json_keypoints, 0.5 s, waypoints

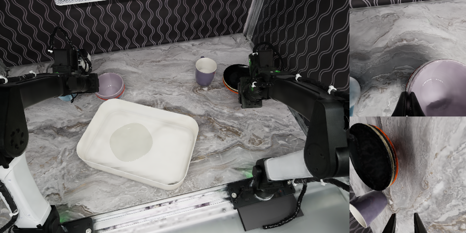R 311 -352 90, 52 -9 -85, -84 14 -52, 24. L 498 170 81, 61 -24 -75, -25 -96 10, 8. Camera -128 1 723, 54 -13 -84, -23 -97 0
{"right": {"points": [248.7, -341.6, 192.6, 329.2, -355.1, 101.9, 292.4, -349.0, 78.9]}, "left": {"points": [424.0, 198.6, 171.0, 494.3, 157.1, 82.1, 501.2, 183.6, 79.3]}}

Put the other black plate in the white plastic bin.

{"right": {"points": [278.0, -373.0, 172.5, 361.0, -393.1, 85.2, 324.8, -384.2, 60.3]}, "left": {"points": [423.9, 198.6, 170.9, 495.3, 160.7, 81.7, 500.3, 179.9, 79.7]}}
